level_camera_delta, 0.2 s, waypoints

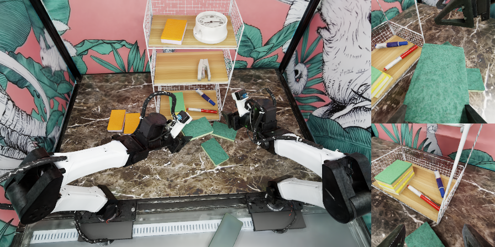R 184 674 533, -46 39 79, 86 -2 51, 67. L 2 677 424, 69 49 53, 58 6 -81, 57. Camera 838, 0 82 57, 100 0 0

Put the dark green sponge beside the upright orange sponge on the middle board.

R503517487503474501501 L490458520507465492459
